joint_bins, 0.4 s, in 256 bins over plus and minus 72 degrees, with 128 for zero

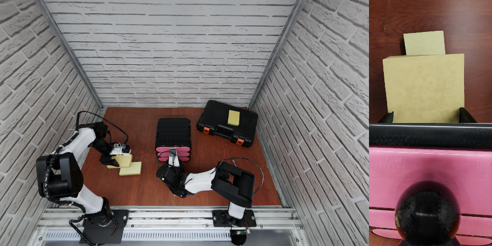R joints 68 100 42 18 55 34, 273 -7 97, 92 9 -38, 10 -100 0, 31. L joints 8 93 69 -74 20 100, 253 283 106, -10 -36 -93, -99 3 10, 58. Camera -116 -56 882, 63 -1 -78, 0 -100 1

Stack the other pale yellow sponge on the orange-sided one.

128 129 129 127 129 128 130 128 128 128 128 128 128 129
